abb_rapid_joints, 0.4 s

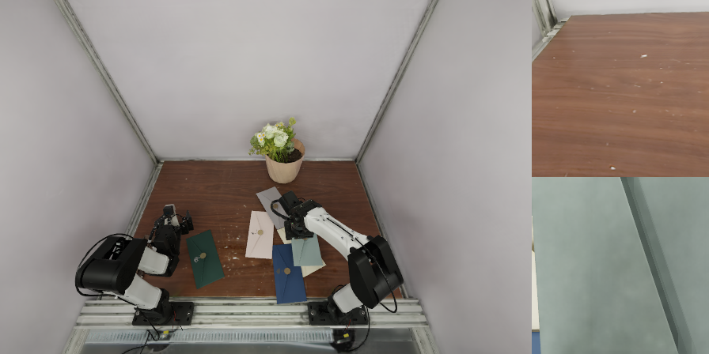R joints 29 88 61 -53 9 24, 263 -183 85, 17 -7 -98, 7 -99 9, 54. L joints -5 92 9 70 -18 2, 350 327 95, 95 22 -23, 21 -97 -9, 91. Camera -107 -60 903, 63 0 -77, 0 -100 -1
T_ROB_R: MoveAbsJ [29.3,88.3,61.1,-52.8,9.2,24.0], vmax, fine, tool0;
T_ROB_R: g_MoveTo 54.3;
T_ROB_L: MoveAbsJ [-5.2,91.9,8.7,70.1,-17.9,1.6], vmax, fine, tool0;
T_ROB_L: g_MoveTo 91.4;

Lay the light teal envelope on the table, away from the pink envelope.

T_ROB_R: MoveAbsJ [17.0,87.0,58.4,-49.8,7.9,12.9], vmax, fine, tool0;
T_ROB_R: g_MoveTo 50.5;
